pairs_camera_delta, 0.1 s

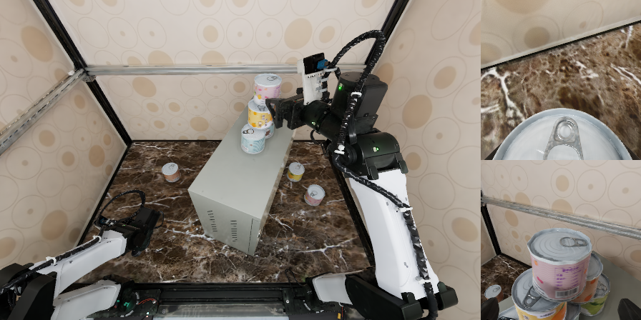R 114 -158 490, -48 -58 66, 88 -37 31, 97. L -457 278 720, -78 13 61, 36 -70 62, 73. Camera 799, 0 -64 -77

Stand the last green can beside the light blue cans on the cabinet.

R: position x=+12 y=+19 z=+9 rotation rx=-3.5 ry=+1.3 rz=+0.2 grip=+1 | L: position x=+0 y=-10 z=-6 rotation rx=+1.2 ry=-0.8 rz=+0.8 grip=-15
